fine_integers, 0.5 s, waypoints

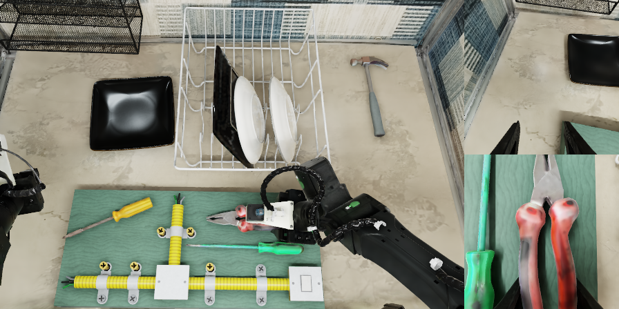R 236 -125 67, 20 45 -87, 98 -6 19, 48. L 296 364 175, 74 13 -66, 17 -99 1, 44. Camera 14 -6 881, 42 -3 -91, -3 -100 2
23626,-12504,6668,-20480,-20148,-7013,4807,29636,36434,17523,-27894,-2470,-12740,4357

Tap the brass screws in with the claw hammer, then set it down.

23626,-12504,7268,-20309,-20169,-7098,6280,29611,36417,17478,-27871,-2483,-12655,4432
